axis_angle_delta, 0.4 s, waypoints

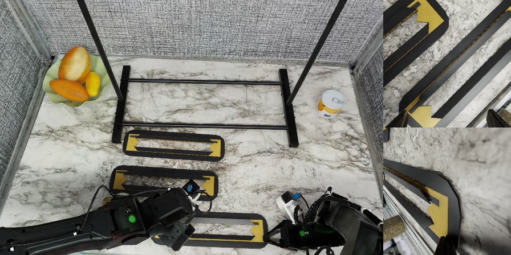R 118 -239 14, 6 72 -69, -2 -69 -72, 0. L 147 4 88, 24 -36 -90, -71 -70 9, 80. Camera -42 -30 893, 50 0 -87, 1 -100 0

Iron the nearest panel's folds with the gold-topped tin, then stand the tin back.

right position: 0.1 -0.9 -1.1; rotation: -0.89 -0.22 0.39 4.9
left position: 0.4 6.9 0.6; rotation: 0.22 0.16 0.96 12.3; gripper: 8.0
